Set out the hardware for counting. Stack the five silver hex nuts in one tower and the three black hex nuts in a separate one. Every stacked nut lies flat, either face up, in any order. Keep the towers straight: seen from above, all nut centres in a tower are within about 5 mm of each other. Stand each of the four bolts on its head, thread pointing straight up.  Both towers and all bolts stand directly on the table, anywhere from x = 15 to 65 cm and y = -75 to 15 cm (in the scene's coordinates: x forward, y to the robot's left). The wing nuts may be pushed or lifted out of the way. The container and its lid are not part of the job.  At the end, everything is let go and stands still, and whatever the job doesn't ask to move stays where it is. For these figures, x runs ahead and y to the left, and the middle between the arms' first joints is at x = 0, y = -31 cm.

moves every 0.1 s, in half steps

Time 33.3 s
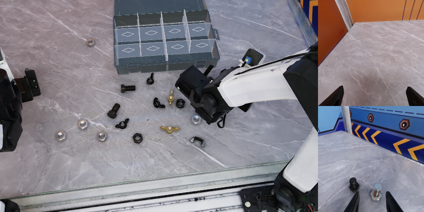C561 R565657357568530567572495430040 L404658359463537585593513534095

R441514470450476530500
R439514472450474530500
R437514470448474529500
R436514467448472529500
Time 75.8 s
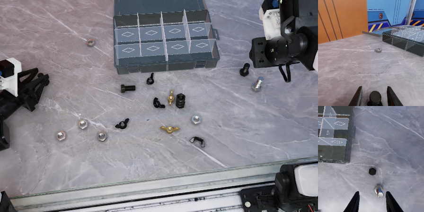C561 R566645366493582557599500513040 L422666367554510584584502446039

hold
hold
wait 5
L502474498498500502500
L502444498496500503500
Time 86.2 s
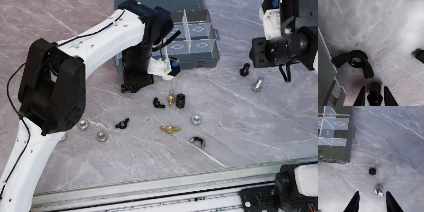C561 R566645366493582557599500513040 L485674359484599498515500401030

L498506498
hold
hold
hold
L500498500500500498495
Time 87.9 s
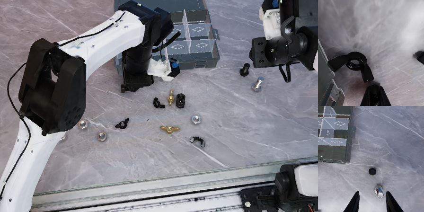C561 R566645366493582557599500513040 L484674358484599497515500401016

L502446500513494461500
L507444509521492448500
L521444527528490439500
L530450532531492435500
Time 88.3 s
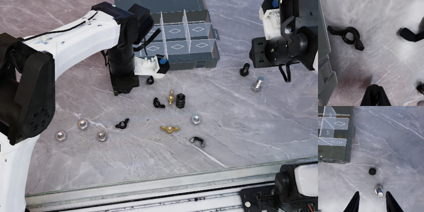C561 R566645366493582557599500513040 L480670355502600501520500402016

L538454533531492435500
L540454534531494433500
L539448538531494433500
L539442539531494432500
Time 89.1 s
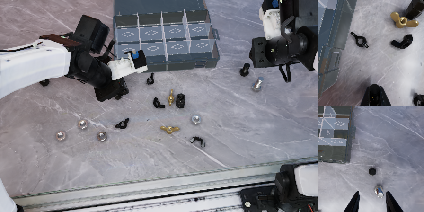C561 R566645366493582557599500513040 L481668353549585519532503405016

L539420543536494428500
L537414541538494426500
L537410541540494427500
L533406539540496427500
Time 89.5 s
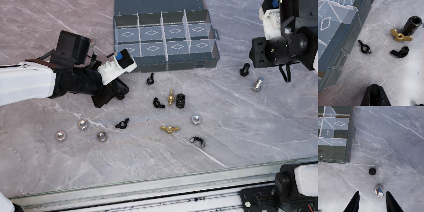C561 R566645366493582557599500513040 L481667353567568530540500408016

L531400538542496427500
L525396538544496427500
L520398531546496427500
L520408529543498433500
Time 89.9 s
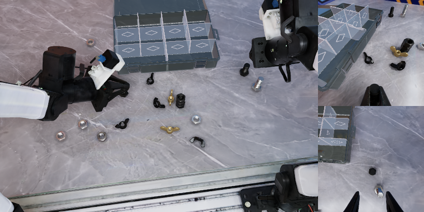C561 R566645366493582557599500513040 L482663354580544541547497412016

L518424529540500439500
L517448526536502454500
L513460522533504466500
L512468520531506476500
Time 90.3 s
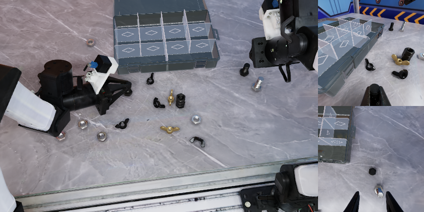C561 R566645366493582557599500513040 L483665356585528545549494413016

L510474517528506484500
L508480515524506487500
L506474513522504489500
L506474513522504489500
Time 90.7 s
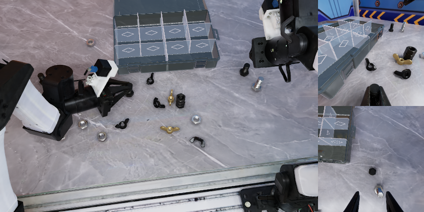C561 R566645366493582557599500513040 L483667356586524546548495412016

L506476513519504490500
L505484511517504492500
L505488511515504492500
L505494511513504494500
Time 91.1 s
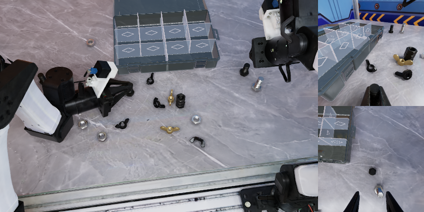C561 R566645366493582557599500513040 L484667357586520546548498412016

L505498511511504493500
L503496510509504495500
L503496510507502495500
L503496510504502497500
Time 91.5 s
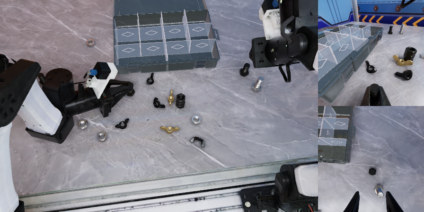C561 R566645366493582557599500513040 L484667357587518546547500412016

L503496510504502497500
L503496510
L503496510
L501496508
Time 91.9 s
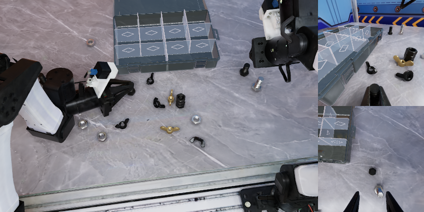C561 R566645366493582557599500513040 L484667357587517546546501411016

L499496506
L499498504
L500498502
hold
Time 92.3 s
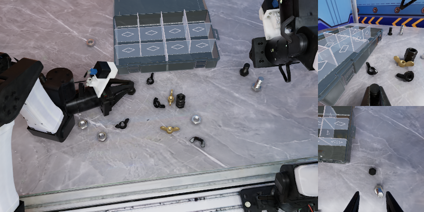C561 R566645366493582557599500513040 L484667358588517545546501411016

hold
hold
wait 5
L500498502500498500524
L500498502500498500524
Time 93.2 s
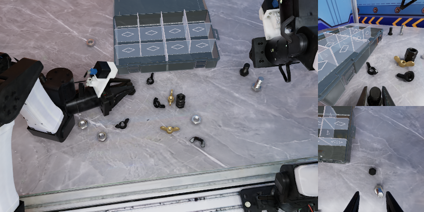C561 R566645366493582557599500513040 L484667358587517546546501411031

L500498500500500500515
hold
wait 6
L502468498
L503440496498500502500
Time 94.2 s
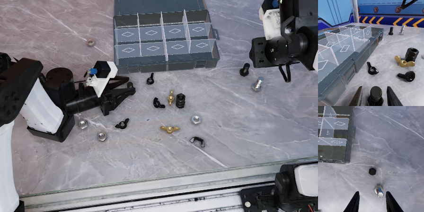C561 R566645366493582557599500513040 L484666358587517546547500412038

L524406483487500510500
L546388472473502519500
L566406456462502529500
L577436452452502540500
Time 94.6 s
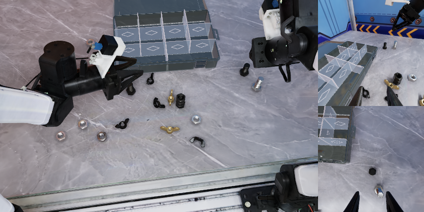C561 R566645366493582557599500513040 L491645356588519544544501410038

L571474449447498549500
L566496444444496557500
L556508443452496558500
L548508444460496555500
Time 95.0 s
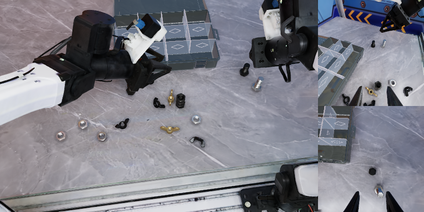C561 R566645366493582557599500513040 L508633349582546534542491410038

L531512452469496548500
L534524454473498549500
L543536453473502551500
L538540459478502545500
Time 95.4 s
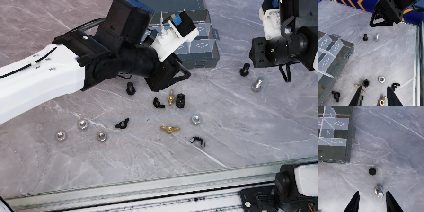C561 R566645366493582557599500513040 L517631343574561528542490410038

L534556458480504546500
L525570461484504548500
L518564472487504541500
L514576474488506543500
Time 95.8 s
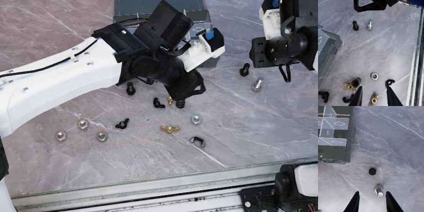C561 R566645366493582557599500513040 L525639338560577519540491409038

L507582475490510545500
L504566482495510540500
L498576484496514542500
L490576485496514542500
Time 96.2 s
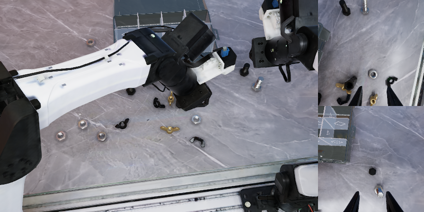C561 R566645366493582557599500513040 L528650336547587513537494407038

L489566490499514538500
L487562488498514534500
L486552486498514532500
L488542486498512528500
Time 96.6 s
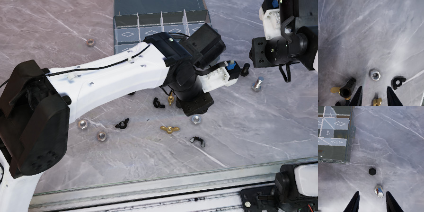C561 R566645366493582557599500513040 L529658336537592511534497406038

L490536487499512524500
L488532486499510520500
L487530488498508516500
L487528488498506514500
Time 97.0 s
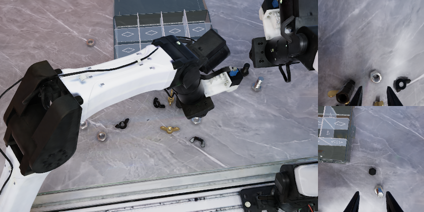C561 R566645366493582557599500513040 L529662336531595510530500405038

L489528489498504512500
L489530489499504510500
L489530489499504510500
L489528489499504510500
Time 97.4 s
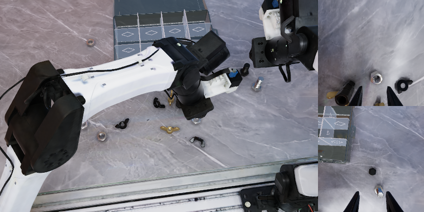C561 R566645366493582557599500513040 L528663336531595510530500405038

L489524489499504510500
L491524489499504510500
L490524487497504510500
L490524487497504510500
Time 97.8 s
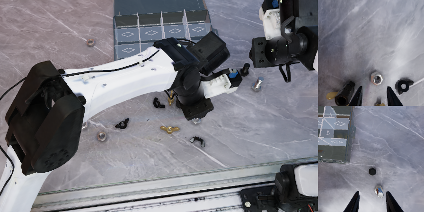C561 R566645366493582557599500513040 L528664336531595510530500405038

L490522487497504510500
L491514489497502508500
L491506493497502506500
L492502497
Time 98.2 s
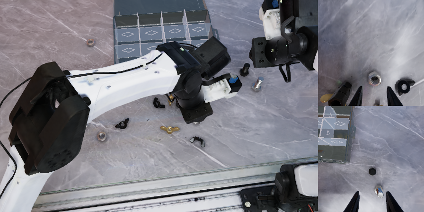C561 R566645366493582557599500513040 L528667334527596509528501404038

L494500497
hold
hold
hold
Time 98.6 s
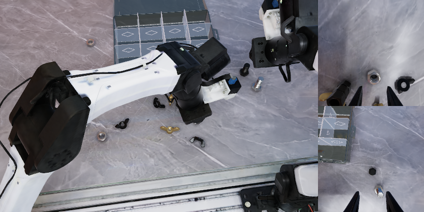C561 R566645366493582557599500513040 L527667334526596508528500404038

hold
hold
L502498502
L502498502
hold
L504498501
L504498501
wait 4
L502498502
L502496502
L502496502
L504508503
L506520503
L506528503
